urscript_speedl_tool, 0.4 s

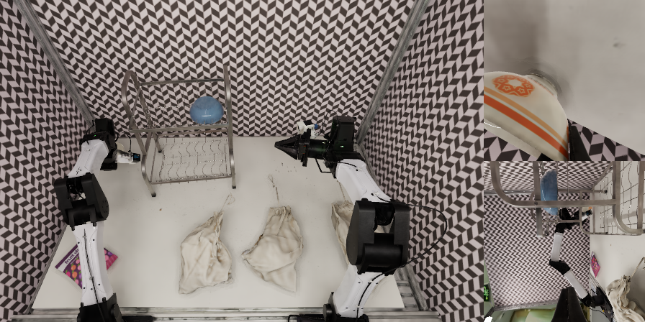R 109 603 554, -96 10 26, 10 99 -5, 0. L -540 840 674, -43 85 30, 13 39 -91, 6. Camera 889, 0 78 63, 100 1 0

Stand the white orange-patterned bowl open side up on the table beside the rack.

speedl(in_tool([0.000, 0.000, 0.000, 0.00, 0.00, 0.00]), a=5) # right
rq_move(255) # right
speedl(in_tool([0.000, 0.002, 0.000, 0.01, -0.01, 0.00]), a=5) # left
rq_move(255) # left
